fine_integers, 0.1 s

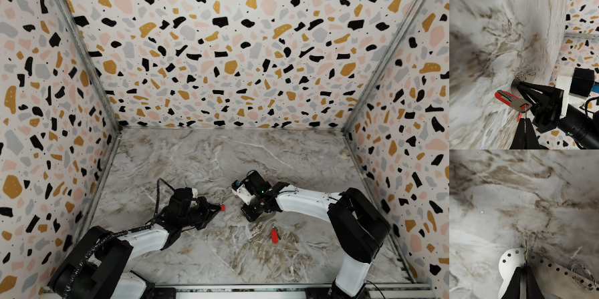R 298 -39 17, 26 25 -93, 71 -70 1, 7. L 272 77 81, 47 -74 -48, 33 -36 87, 2. Camera -115 75 875, 64 -2 -77, -1 -100 2
29845,-3857,1660,-27361,-11448,-5092,714,27237,7750,8083,19786,6698,2884,200

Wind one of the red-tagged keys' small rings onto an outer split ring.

31298,-2547,2765,-25254,-10537,-9117,596,27235,7751,8070,19792,6716,2868,0
